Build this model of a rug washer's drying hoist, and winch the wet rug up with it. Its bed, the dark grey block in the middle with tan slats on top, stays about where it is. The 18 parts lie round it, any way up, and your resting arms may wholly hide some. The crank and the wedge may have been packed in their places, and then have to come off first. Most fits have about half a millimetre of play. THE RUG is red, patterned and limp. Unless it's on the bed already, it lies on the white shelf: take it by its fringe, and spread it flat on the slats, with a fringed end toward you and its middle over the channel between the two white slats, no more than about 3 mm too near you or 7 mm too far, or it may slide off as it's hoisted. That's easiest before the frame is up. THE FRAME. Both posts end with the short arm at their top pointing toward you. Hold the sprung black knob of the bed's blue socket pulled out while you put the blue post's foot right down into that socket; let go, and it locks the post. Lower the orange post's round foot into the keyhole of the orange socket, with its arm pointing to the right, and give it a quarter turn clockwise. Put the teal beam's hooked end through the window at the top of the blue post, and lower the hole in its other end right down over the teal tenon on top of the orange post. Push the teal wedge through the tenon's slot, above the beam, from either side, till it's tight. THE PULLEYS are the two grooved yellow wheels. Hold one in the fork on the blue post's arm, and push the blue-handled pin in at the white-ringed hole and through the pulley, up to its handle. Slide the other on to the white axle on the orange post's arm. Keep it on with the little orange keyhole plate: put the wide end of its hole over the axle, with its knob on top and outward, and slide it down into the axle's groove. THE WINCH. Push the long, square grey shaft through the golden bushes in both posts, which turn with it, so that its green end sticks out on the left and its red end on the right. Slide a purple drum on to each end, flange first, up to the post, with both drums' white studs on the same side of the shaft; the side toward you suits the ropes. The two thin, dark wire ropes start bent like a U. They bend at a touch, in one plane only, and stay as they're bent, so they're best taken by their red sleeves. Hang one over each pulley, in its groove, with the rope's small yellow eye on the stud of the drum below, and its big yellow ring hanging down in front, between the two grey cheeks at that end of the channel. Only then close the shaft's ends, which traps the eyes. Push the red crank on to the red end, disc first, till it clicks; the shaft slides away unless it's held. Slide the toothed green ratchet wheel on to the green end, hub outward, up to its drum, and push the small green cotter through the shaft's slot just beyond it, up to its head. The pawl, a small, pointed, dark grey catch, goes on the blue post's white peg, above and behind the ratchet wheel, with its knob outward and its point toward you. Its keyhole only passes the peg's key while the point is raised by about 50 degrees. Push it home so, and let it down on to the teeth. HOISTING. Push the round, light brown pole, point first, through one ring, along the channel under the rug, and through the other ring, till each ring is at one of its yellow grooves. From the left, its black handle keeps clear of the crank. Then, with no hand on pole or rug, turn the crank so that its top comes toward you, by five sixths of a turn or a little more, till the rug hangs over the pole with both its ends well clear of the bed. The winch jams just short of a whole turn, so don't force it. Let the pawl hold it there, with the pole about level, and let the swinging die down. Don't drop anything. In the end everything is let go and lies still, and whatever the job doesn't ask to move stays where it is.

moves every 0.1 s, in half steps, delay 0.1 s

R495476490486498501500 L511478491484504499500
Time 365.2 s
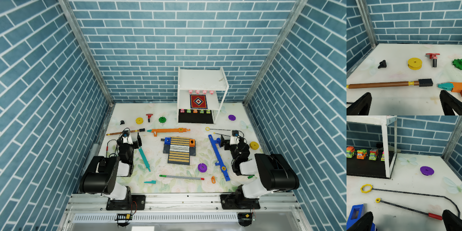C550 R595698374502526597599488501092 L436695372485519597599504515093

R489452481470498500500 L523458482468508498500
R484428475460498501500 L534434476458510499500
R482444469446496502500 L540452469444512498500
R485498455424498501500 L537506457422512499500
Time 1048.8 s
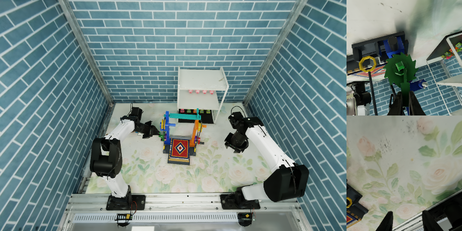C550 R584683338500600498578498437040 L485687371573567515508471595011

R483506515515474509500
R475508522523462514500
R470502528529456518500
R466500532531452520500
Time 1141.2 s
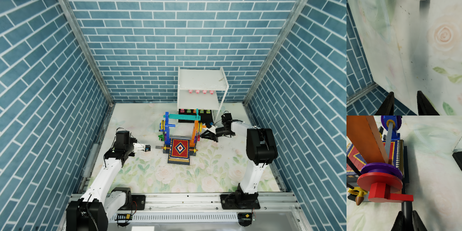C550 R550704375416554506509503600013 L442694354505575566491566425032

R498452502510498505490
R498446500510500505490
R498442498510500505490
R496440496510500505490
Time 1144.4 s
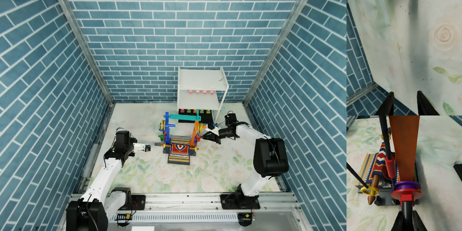C550 R550692366415552508509500600014 L441694354505575566491566425032

R498500504
R498500504
hold
hold
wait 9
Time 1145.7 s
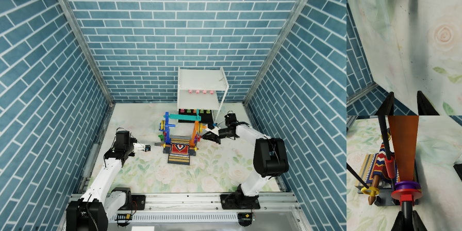C550 R549692366415552508510500600014 L441694354505575566491566425032

hold
R500502496
R499504490
R499504486
R499506482
R498510476
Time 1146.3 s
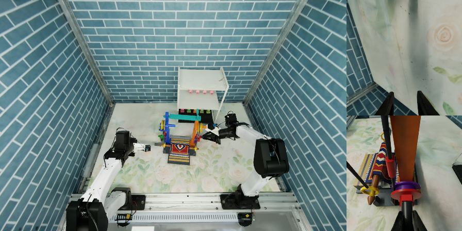C550 R549692366415551510510497600013 L441694354505575566491566425032

R498510474
R498514472494498498490
R496516470492498499490
R496518470492500499490
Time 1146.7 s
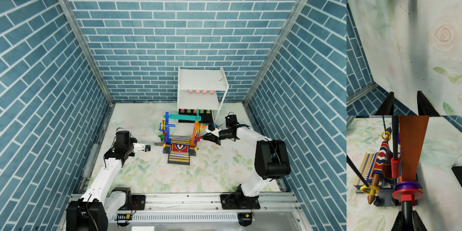C550 R549692365414550511510495599013 L441694354505575566491566425032

R496522468490500497490
R496526470490500497490
R496524476490500497490
R497528480494500496490
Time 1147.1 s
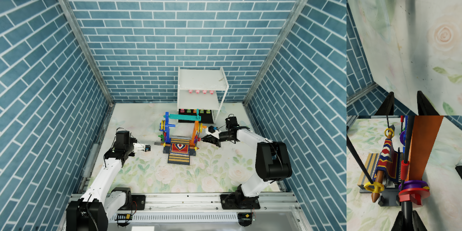C550 R549693362414550510509496599013 L441694354505575566491566425032

R499528484496500494490
R499526486498500494490
R499524492
R500526494
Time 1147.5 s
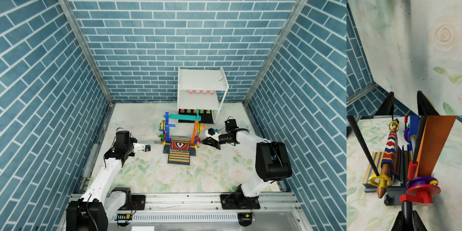C550 R549696359413549508509500600013 L441694354505575566491566425032

R500524496
R500526498502500494490
R500526500502500494490
R500528500500500494490
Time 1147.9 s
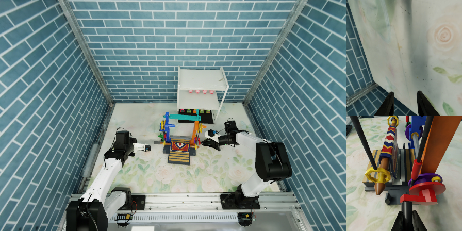C550 R549697358413549508509499600013 L441694354505575566491566425032

R500530502500500494490
R500532504500500494490
R500530506502500494490
R501530510504500494490
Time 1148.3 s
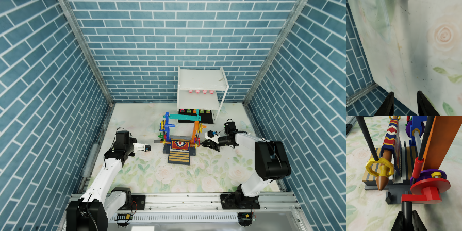C550 R549700357413550507509501600013 L441694354505575566491566425032

R501530512504500494490
R501528512504500494490
R501528516506500494490
R501528518506500494490
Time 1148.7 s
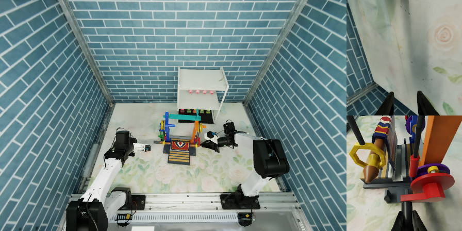C550 R549702358413550507509502600013 L441694354505575566491566425032

R501526518508500493490
R503526520508500493490
R504524524508500493490
R504524524508500493490
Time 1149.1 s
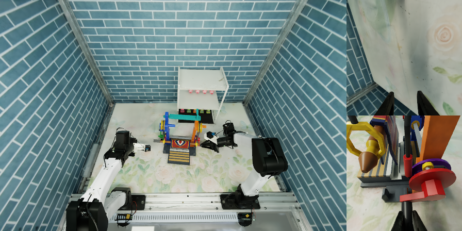C550 R549705358413550506509503600013 L441694354505575566491566425032

R504524528508500493490
R504522530508500493490
R504520530510500493490
R504518532510500493490
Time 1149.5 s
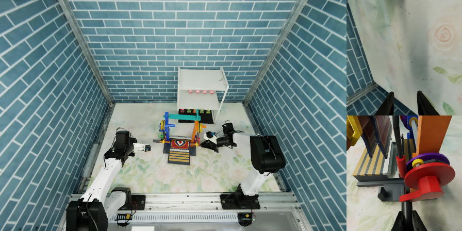C550 R549707360413549506509504599013 L441694354505575566491566425032

R504516534510500493490
R504516536510500493490
R504512530512500493490
R504508526511500491490
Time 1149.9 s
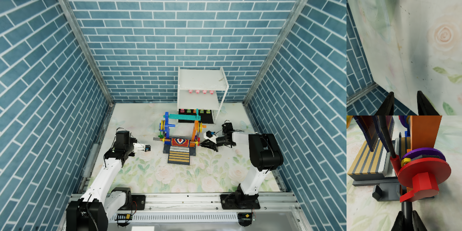C550 R549708361413549506509505599013 L441694354505575566491566425032

R504508524511500491490
R504508524511500491490
R504508524511500491490
R504508524511500491490
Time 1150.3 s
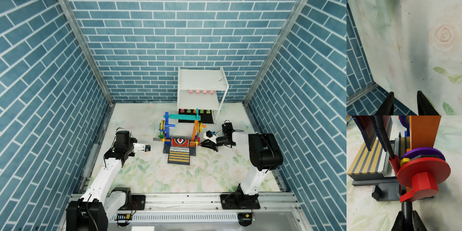C550 R549708361413549506509505599013 L441694354505575566491566425032

R504508524511500491490
R504508524511500491490
R506508528511500491490
R506508530511502491490
R506510532511502491490
R508510534511502491490
R509510538511502491490
R511510537511502491490
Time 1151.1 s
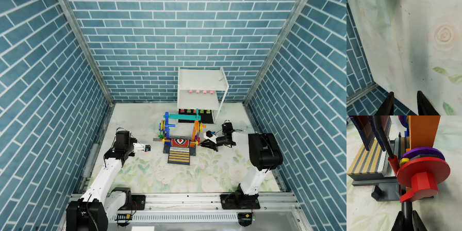C550 R549708362413549505509505599013 L441694354505575566491566425032

R511508537513502491490
R510508535513502491490
R510508535513502491490
R510508535513502491490
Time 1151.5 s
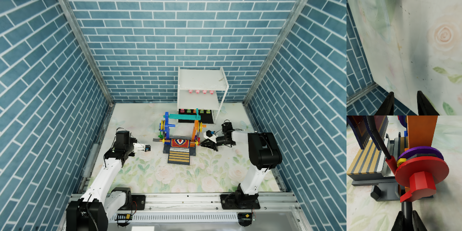C550 R549709362413549504508506599013 L441694354505575566491566425032

R510508535515502491490
R510508535515502491490
R510508533515502491490
R510508533515502491490
R511510537515502491490
R511512541515502491490
